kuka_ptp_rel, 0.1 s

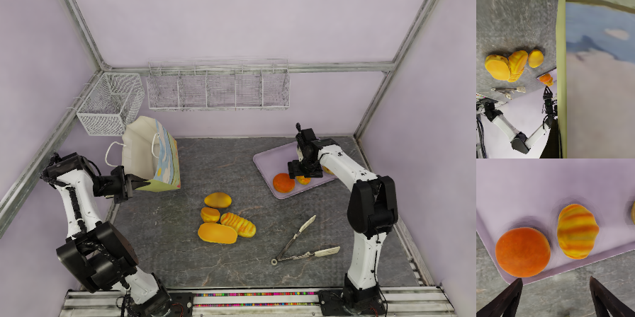R joints 14 116 97 -57 4 11, 438 -208 95, 26 0 -97, 3 -100 1, 80. L joints 34 91 89 -86 53 -60, 304 352 254, 46 -65 -60, 88 23 42, 2. Camera -121 57 881, 64 -1 -77, -2 -100 0

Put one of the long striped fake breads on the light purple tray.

R: PTP_REL {A1 1.37, A2 -1.41, A3 -1.67, A4 0.39, A5 -0.39, A6 -1.10}
R: GRIP(80.8)
L: GRIP(0.0)
